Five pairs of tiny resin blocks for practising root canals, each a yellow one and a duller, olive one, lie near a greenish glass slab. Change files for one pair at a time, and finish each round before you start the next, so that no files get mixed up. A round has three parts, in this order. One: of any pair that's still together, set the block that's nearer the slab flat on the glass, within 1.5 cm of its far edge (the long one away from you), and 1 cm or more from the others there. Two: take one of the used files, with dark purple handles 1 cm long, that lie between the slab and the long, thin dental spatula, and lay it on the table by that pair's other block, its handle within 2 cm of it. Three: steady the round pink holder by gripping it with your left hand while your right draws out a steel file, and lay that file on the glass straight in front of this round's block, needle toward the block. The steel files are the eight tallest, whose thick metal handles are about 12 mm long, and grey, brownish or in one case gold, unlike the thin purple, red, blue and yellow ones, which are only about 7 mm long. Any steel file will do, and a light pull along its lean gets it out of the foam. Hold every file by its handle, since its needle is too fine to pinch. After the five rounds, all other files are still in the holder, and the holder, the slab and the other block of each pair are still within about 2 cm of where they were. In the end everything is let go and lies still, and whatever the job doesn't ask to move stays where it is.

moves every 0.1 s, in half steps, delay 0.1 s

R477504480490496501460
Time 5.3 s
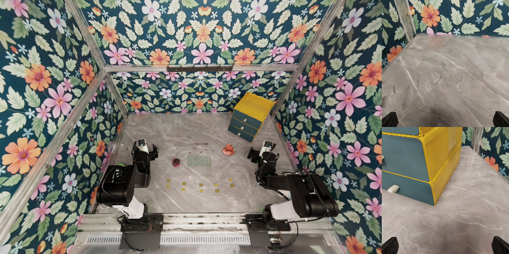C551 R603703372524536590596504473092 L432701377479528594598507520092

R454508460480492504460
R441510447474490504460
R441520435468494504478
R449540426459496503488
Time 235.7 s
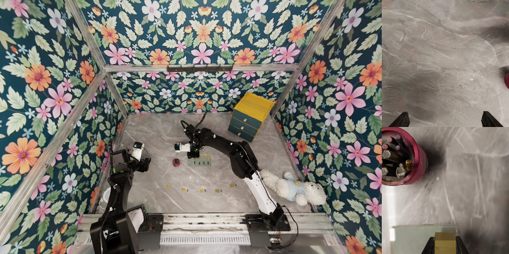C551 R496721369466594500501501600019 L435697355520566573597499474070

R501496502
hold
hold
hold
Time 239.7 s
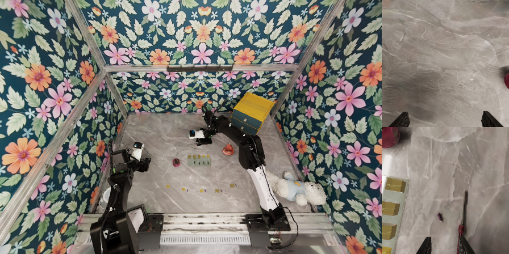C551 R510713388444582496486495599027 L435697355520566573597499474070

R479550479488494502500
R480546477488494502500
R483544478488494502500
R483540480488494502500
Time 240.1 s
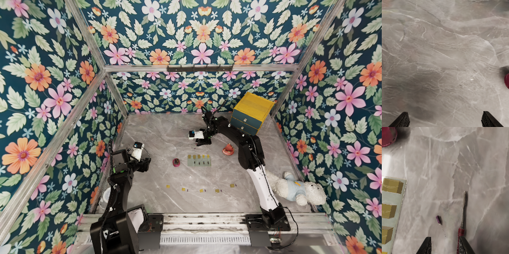C551 R509714388443582496486495599027 L435697355520566573597499474070

R484540478488494502500
R484540478488494502500
R486534481490496501500
R489520487494496500500
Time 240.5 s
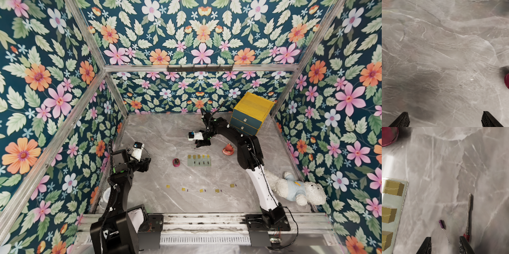C551 R508718386443582493484498599027 L435697355520566573597499474070

R496506495
hold
R501494504
R499494504
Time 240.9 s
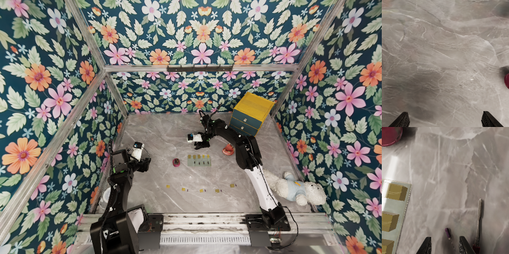C551 R507720385443582490483500599027 L435697355520566573597499474070

R500494506
R502494506
R501498504
hold
hold
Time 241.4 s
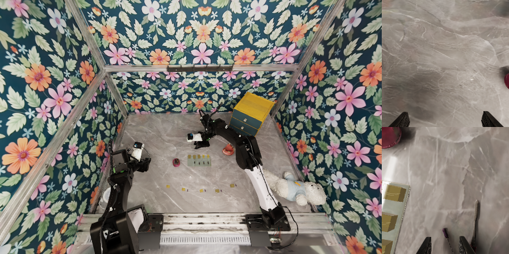C551 R506719385443581491483499598027 L435697355520566573597499474070

R500510500498504501493
R497516499498504501493
R496520499498506501500
R497526497496508499500
R494526496496506499500
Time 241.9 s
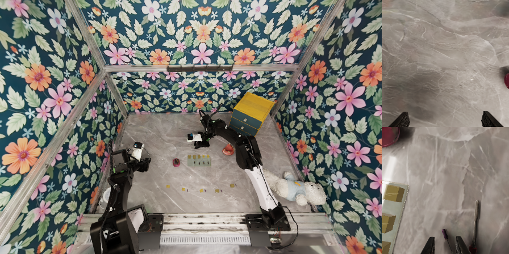C551 R506721386442581492483499599020 L435697355520566573597499474070

R494526496496506499500
R494524494496504499500
R495526491495504497500
R495522491495502497500
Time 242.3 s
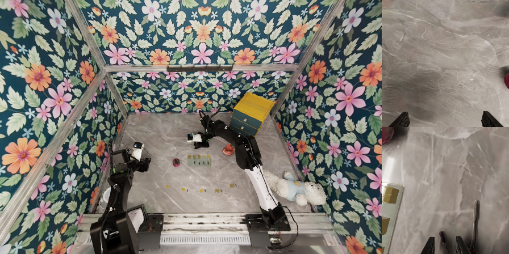C551 R506722386442581493485498599020 L435697355520566573597499474070

R497520490495502497500
R497516490495502497500
R498512492
R498510492
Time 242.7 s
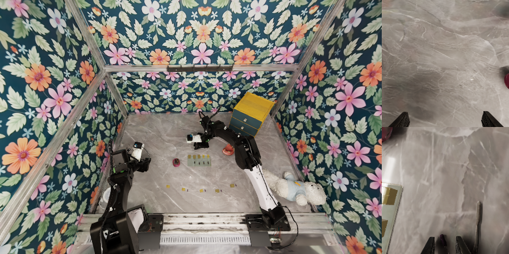C551 R506723386442581492485499599020 L435697355520566573597499474070

R498510492
R498510492
R500510494
R503508497
R504506499
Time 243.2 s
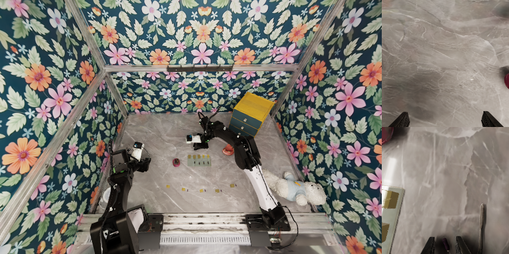C551 R505724385443581491485501599020 L435697355520566573597499474070

hold
hold
hold
R503500501500500500480
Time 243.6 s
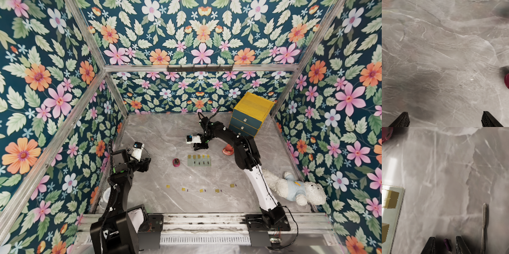C551 R505724385443581491485501599020 L435697355520566573597499474070

R503500501500500500480
R503500501500500500494
hold
hold
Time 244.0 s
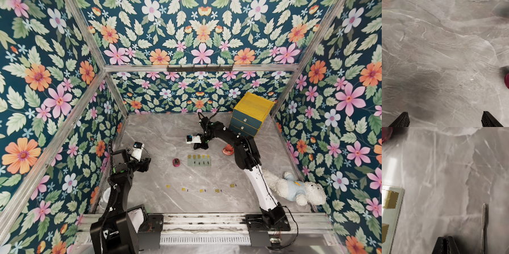C551 R505724385443581491485501599004 L435697355520566573597499474070

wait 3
L513506500498516501500
L527512500496532499500
R499492498 L542516499494546500500
R501486497499500498497 L549512501494554500500
R502458499 L552508500497558499500
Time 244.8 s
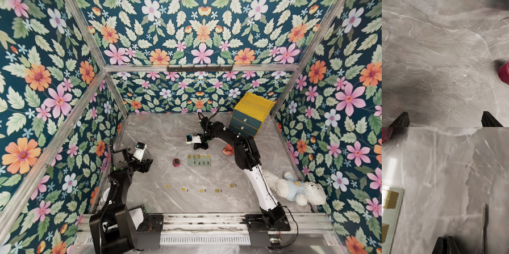C551 R505724385443581491485501599004 L438700355529568567593498463070

R503432501 L554510497499560496500
R499404496502506499498 L553510494500556494500
R494392489503510501498 L552510492502552493500
R496386482502514499498 L548506491504548492500
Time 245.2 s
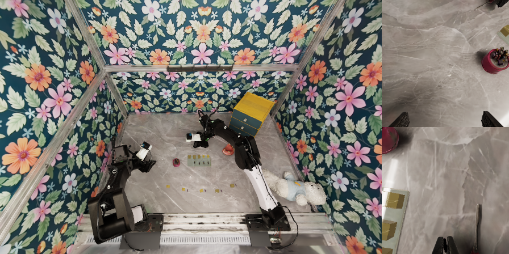C551 R505719385443582490486502599004 L444702355545569556581496441070

R485388467505526503498 L550506492505550488500
R478400452507538502498 L552508492505554484500
R473426441509548503498 L556510491508556480500
R463440455514554506498 L559510487511556475500
